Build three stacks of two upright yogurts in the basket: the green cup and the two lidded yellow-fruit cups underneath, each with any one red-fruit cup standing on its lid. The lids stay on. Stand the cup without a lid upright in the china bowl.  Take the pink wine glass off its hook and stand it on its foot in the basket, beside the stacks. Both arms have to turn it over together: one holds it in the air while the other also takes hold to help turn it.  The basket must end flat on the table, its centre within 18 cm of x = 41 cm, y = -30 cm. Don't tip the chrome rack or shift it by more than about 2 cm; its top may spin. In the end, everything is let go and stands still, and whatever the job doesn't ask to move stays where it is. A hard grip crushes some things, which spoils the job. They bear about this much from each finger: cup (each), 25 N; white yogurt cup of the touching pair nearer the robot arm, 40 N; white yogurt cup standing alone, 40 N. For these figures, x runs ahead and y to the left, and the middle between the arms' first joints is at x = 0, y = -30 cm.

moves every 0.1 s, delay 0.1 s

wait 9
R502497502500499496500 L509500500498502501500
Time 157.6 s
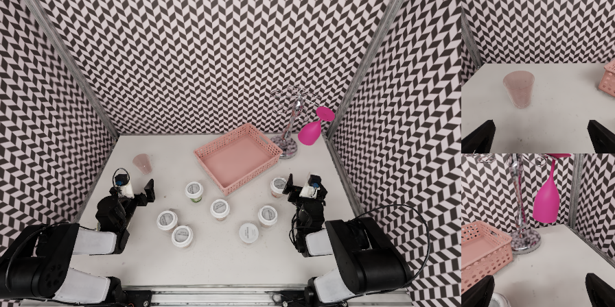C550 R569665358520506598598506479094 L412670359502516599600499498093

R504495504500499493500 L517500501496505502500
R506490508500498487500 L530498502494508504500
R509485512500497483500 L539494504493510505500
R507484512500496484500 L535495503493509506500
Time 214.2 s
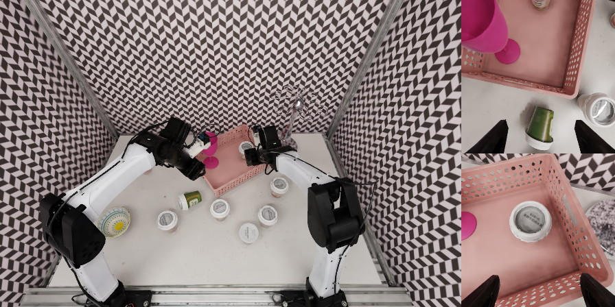C550 R528668390481574565596500528083 L471655363534588533571499429066

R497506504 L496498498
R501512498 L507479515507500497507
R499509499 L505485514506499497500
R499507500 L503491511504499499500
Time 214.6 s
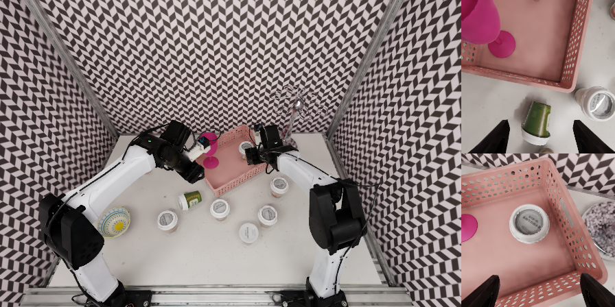C550 R528668391481573565596499528083 L470657359532590530570498429063

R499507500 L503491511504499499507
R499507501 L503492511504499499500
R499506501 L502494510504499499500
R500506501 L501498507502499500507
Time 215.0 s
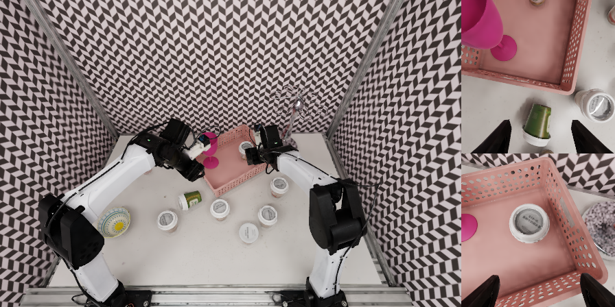C550 R528668391481573565596500528083 L470655360533589532570499429060

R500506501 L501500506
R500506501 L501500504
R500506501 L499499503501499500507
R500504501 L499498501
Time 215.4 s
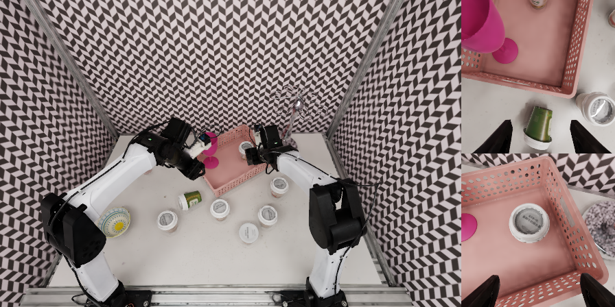C550 R528669391481574565596500528083 L471655362533589532571499429057

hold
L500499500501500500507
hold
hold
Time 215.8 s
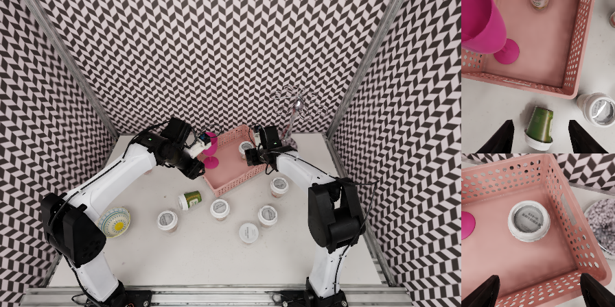C550 R528670391481574564596500528083 L471655362533588533571500429053

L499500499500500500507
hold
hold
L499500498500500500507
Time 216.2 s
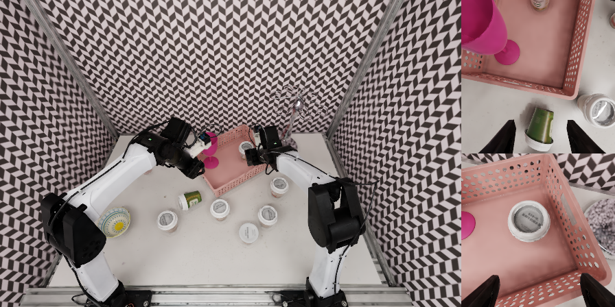C550 R528670391481574564596500528083 L471655362533588533571500429051

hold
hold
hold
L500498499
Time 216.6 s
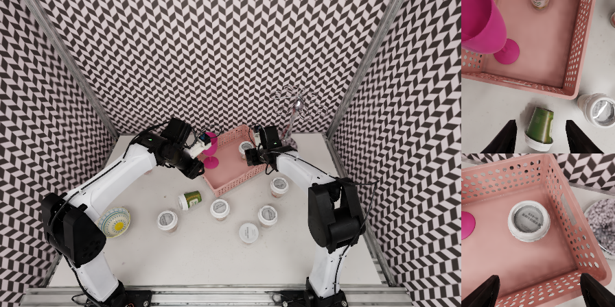C550 R528670391481574564596500528083 L471656362533588533571500429049

L500497499
L500497499
R504497493 L494500493502501498500
R509496486501502500500 L488504487503503496500
R516495475 L481508478505505493500
R521490466502504501500 L479507477508507489500
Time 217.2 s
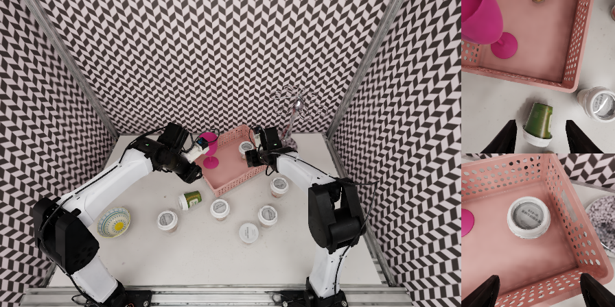C550 R529673387482576562596500528083 L466659356534588533570499429049

R522482470505504501500 L483505481510508488500
R523481472506505502500 L487503482511509487539
R523486471506505502500 L488504483512511486539
R526493466504505501500 L485507479511511486521
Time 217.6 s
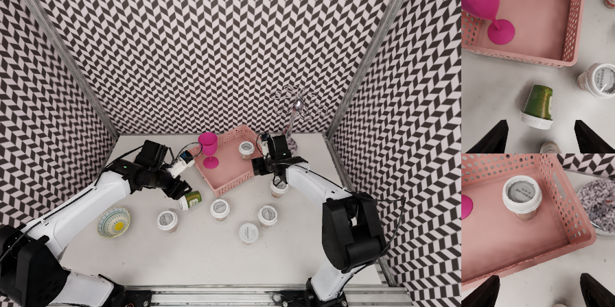C550 R536670377484575564597500525083 L457663347544582537567498426087

R519494476503504501500 L493502487509510489500
R517494479504504501500 L494500486510510489500
R517496478504504501500 L492502483511511488500
R522501469503505501500 L484509473510512488500
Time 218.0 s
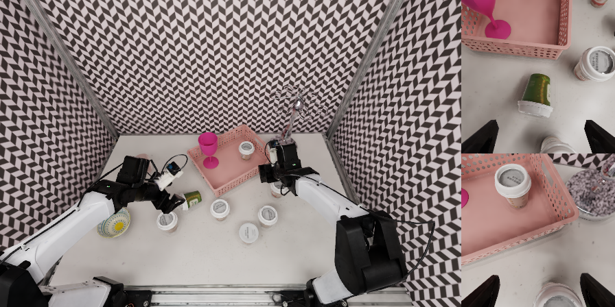C550 R542670369485574566597500522083 L451666340553574541563497422087

R517497477503504501500 L490504482508510490500
R514496482504503501500 L493502482509512489500
R512498484504503501500 L492503481509512489500
R514502481502503501500 L488507475508511489500
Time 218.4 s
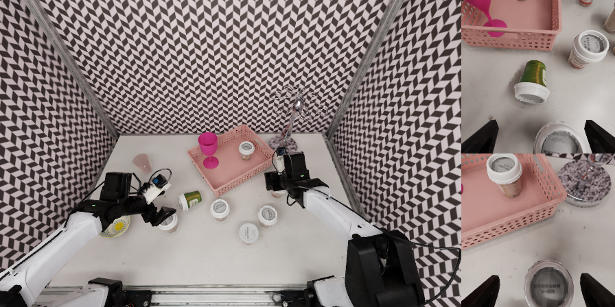C550 R546671362487573567598500519083 L444670333561567543559498420087

R511500485502502501500 L494503481507511491500
R508498490503502501500 L498500483507511491500
R506499491 L499500485506511491500
R505500491 L498502484505509492500
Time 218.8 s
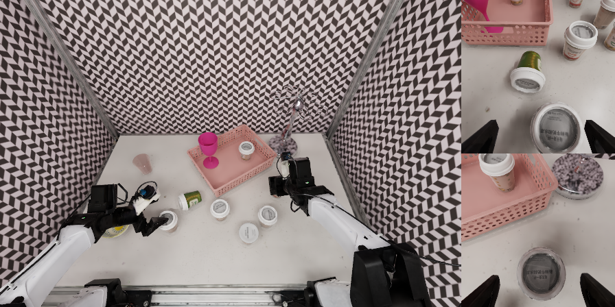C550 R549672359489573568599500517083 L439672328567560544556499417087

R505499492 L500501484504509493500
R505498493 L502501485503508493500
R504498494 L503500487501507494500
R503498495 L503501488500506494500
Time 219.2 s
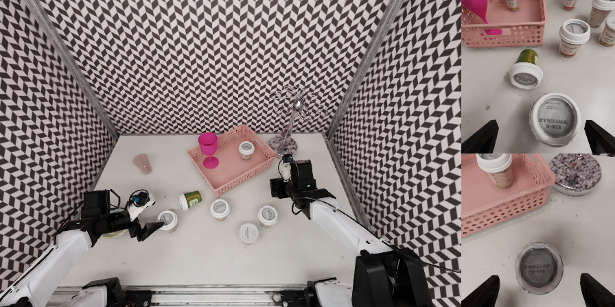C550 R551672357490573568599500516083 L437673326570556544552502415087

R501498496 L502501488500506494500
R501498496 L501502487499506493500
R500498498 L501502487499506493500
L504502488498505493500
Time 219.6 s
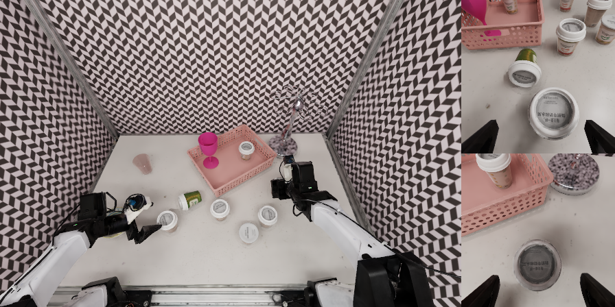C550 R551671356489572569599500516083 L435673324572554544551504414087

L506501490497504494500
L507501491497504494500
L506499493497503495500
L506499493497503495500
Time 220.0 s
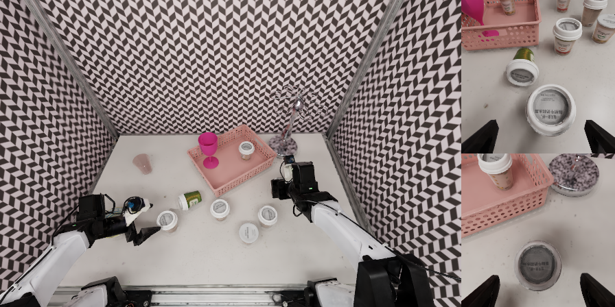C550 R551671356489571569599500516083 L435674323573553544549504413087

L505500494497503495500
L504500495497502495500
L503500497498501496500
L502499498
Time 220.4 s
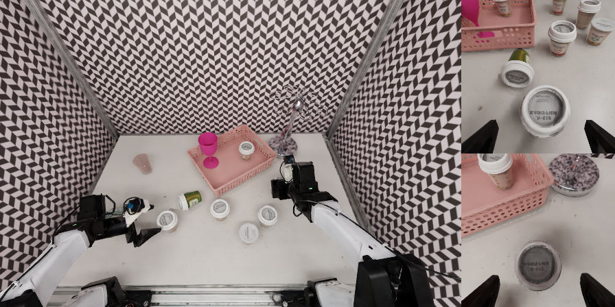C550 R551671356489571569599500516083 L436674322576551541548500412087

hold
hold
hold
hold
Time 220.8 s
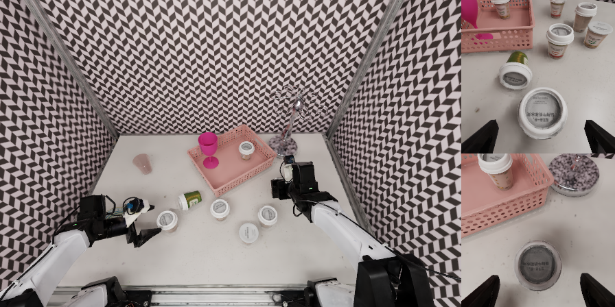C550 R551671356489571569599500516083 L437673322576550540547499412087

R499507502 L503507501
R499514504 L506512502500501501500
R498522507 L511517505
R497526510 L512517509
R497523510 L510515511502499503500
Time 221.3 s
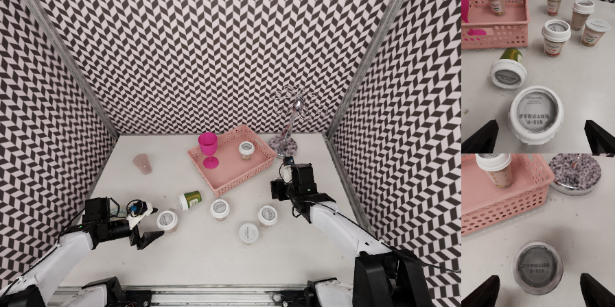C550 R551676357489572569599500516083 L440678320579550537545496411087

R497517511 L506512514503497503500
R497512511 L504509515503497504500
R498511510 L503510513501497504500
R498512509 L503510511500497503500
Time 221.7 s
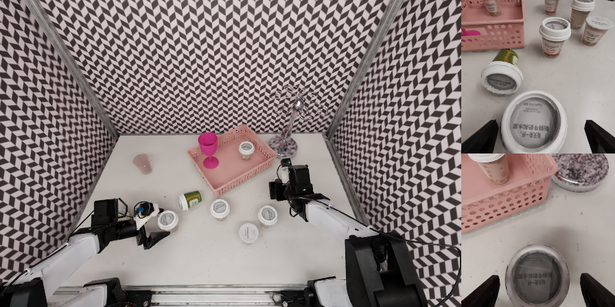C550 R550680360489571569599500516083 L443681322579550537544497410087

R499510506 L501507510501497503500
R498511505 L501506510502497503500
R498511506 L502505511502497503500
R498513506 L503506511502497503500
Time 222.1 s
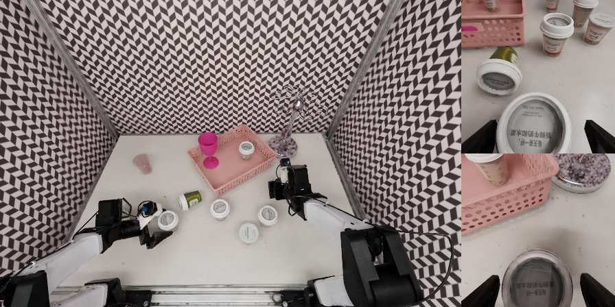C550 R550681362489570570599500516083 L445683323578550537544497410087

R499512505 L502505510502497503500
R499508503 L500503510503497503500
R499505502 L498501509503497503500
R499505502499500500495 L498501508502498503495
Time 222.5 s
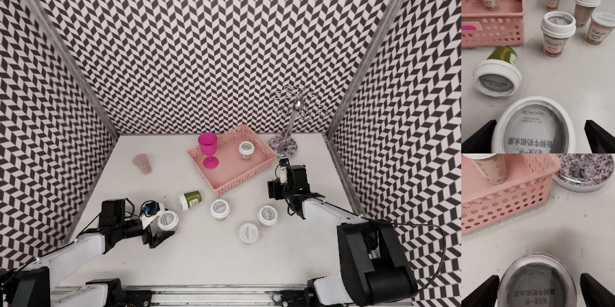C550 R550683363489571570599500516083 L446684324578550538545497411087

R499506501499501500495 L498502507502498503495
R499506501498500500494 L498502507502498503494
R499505501498501500494 L498501506502498503494
R500503500499501500494 L499500504501499502494
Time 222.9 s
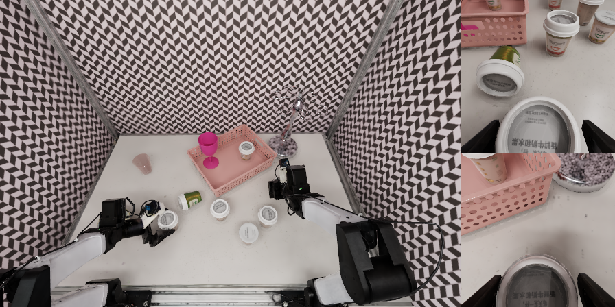C550 R550684363489571569599500516075 L445684325577551539546499411079

R500500501500501500494 L499500502501499501494
R500499501500500500494 L499499502501500500494
R500499501500500500495 L500499501501500500494
R500499501500500500495 L500499500500500500494
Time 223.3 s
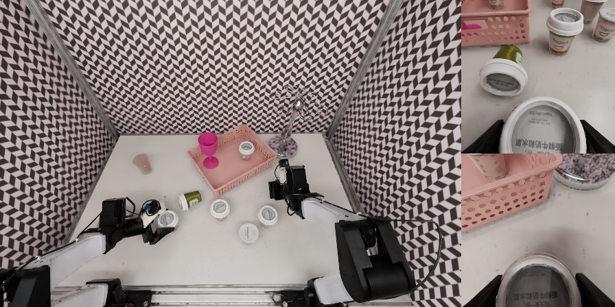C550 R550685363489571569599500516072 L445685325576551540547500412071

R500499501500500500507 L500499500500500500494
L500499500500500500495
L500499500500500500495
L500499500500500500507
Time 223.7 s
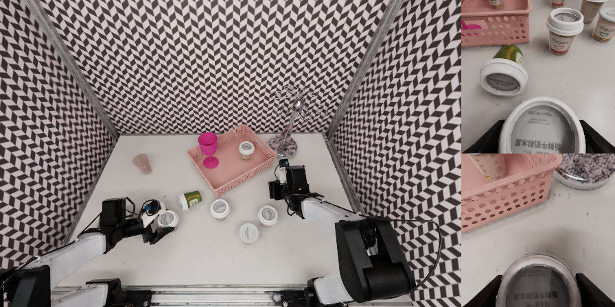C550 R550685363489572569599500516072 L445685325576551540547500412071

hold
hold
hold
L500490500
L500481500
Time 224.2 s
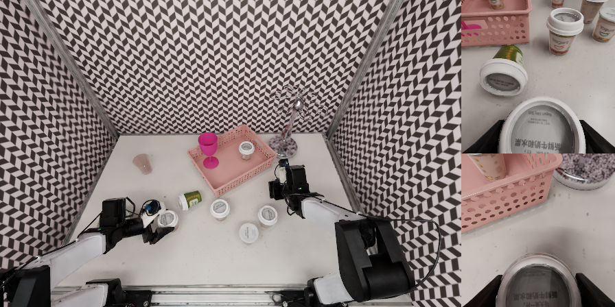C550 R550685363489572569599500516072 L445685325576552540547499412071

L509465502
L519453504501501499500
L534448505500502498500
L542450506498501498500
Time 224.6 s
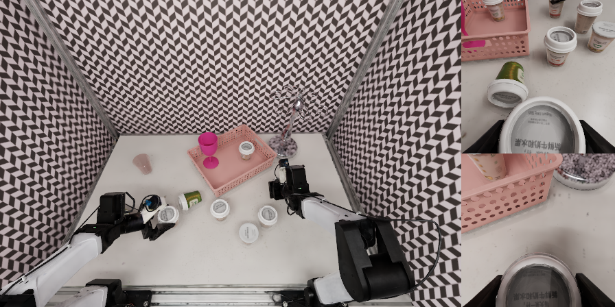C550 R550685363489572569599500516072 L451672326577551539544503410071

L547454511496499499500
L548455516496497499500
L542464523497496499500
L536473527498495499500
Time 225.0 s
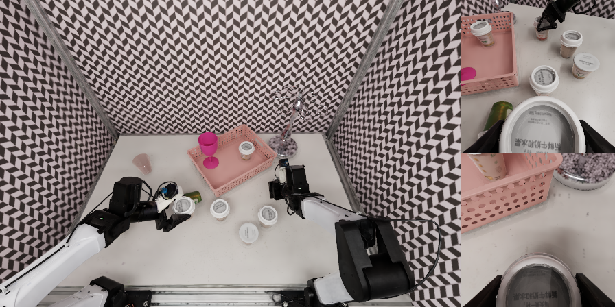C550 R550685363489572569599500516072 L468657328579551534539501408071

L532480528499495500500
L523483523501495499500
L525482525503497498500
L528483529504498498500
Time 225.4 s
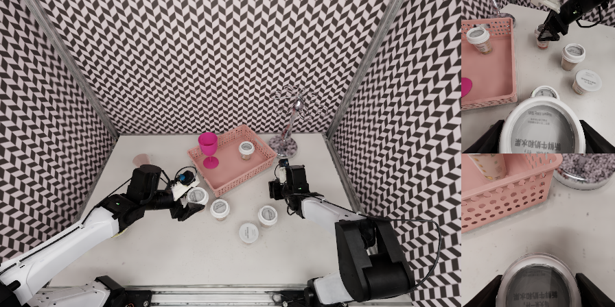C550 R550685363489572569599500516072 L476655333577554533541497409071

L535482535504499497500
L528482529505499497500
L527483530506499496500
L529484533506499496500
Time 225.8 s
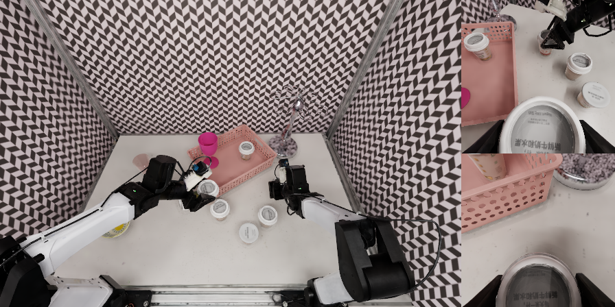C550 R550685363489572569599500516072 L484654340577555532541496409071

L536485538506500496500
L529486531506500496500
L527486531506500496500
L527486534506500496500
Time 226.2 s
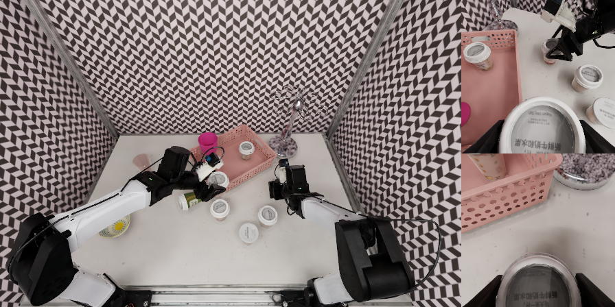C550 R550685363489572569599500516072 L493654349577555532541496409071

L533487541506501496500
L526491532505501497500
L523494531504501497500
L522495534504501498500
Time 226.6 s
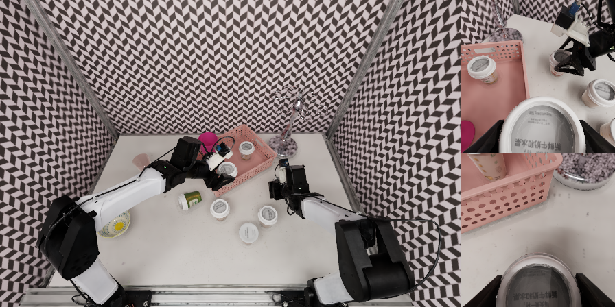C550 R550685363489572569599500516072 L500654359578554532540497408071

L526495541504501497500
L519497531504501498500
L515501530503502498500
L514501532502502499500
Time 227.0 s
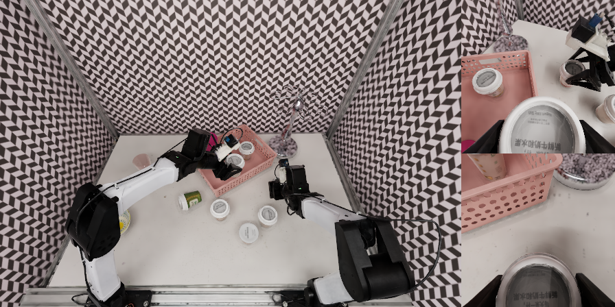C550 R550685363489572569599500516072 L507655368578553533540498408071

L516499538503503498500
L510501530503503498500
L506503524502503499500
L505502520502503499500
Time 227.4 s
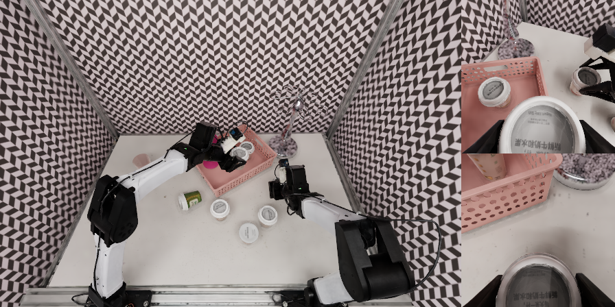C550 R550685363489572569599500516072 L511656378578553533540498408071

L507499520503503498500
L506500518503503498500
L504501515502503498500
L504500512502503498500
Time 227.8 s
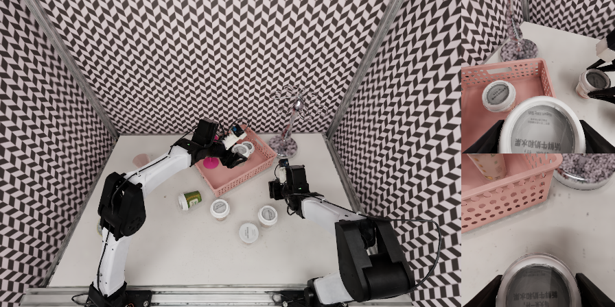C550 R550685363489572569599500516072 L512657383578553532539499408071

L503499511502503498500
L504499512503503498500
L504499513503503498500
L504500514503502498500
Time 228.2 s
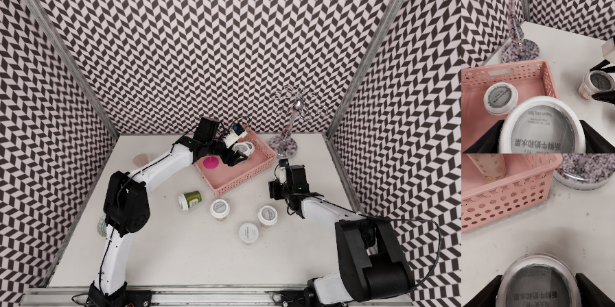C550 R550685363489572569599500516072 L513657385579553532538498408071

L502500511502502498500
L502500508502502498500
L501498505502502498500
L502497505503502498500
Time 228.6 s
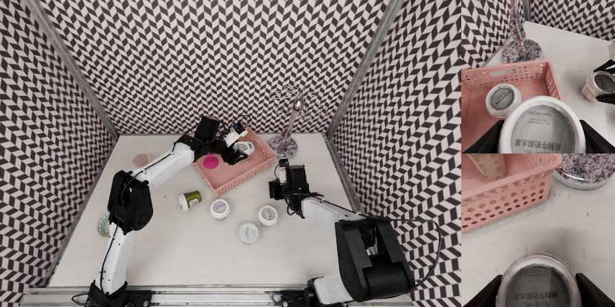C550 R550685363489572569599500516072 L513658387578554532539498408071

L502497505503502498500
L502497505503502498500
L502497505503502498500
L501498505503502498500
L501497504
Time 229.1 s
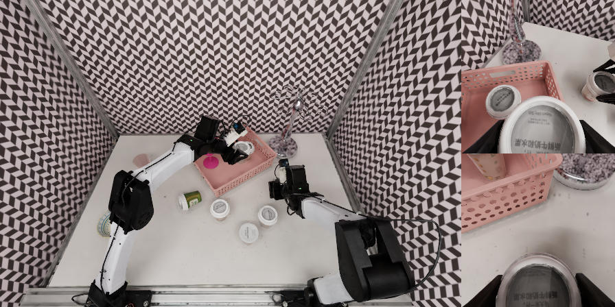C550 R550685363489572569599500516072 L513658387579553531537498407071

L501497502
L502496501
L501497500
hold
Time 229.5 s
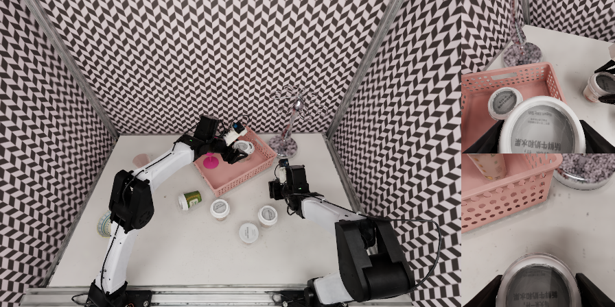C550 R550685363489572569599500516072 L514658388580551531536500407071

hold
hold
hold
L500510499
L500519500
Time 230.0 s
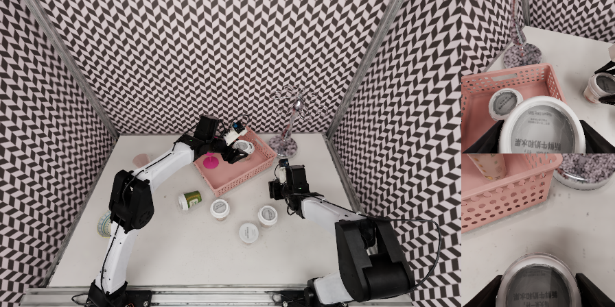C550 R550685363489572569599500516072 L514658388580550531536500407071

L500535500
L499546499
L500542500
L500542501
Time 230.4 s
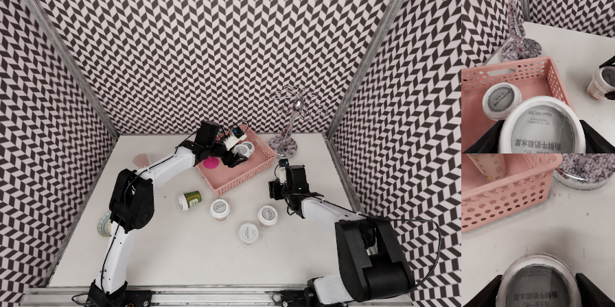C550 R550685363489572569599500516072 L513667388580551531536500407071

L500540501
L500537501
L500535501
L499530501
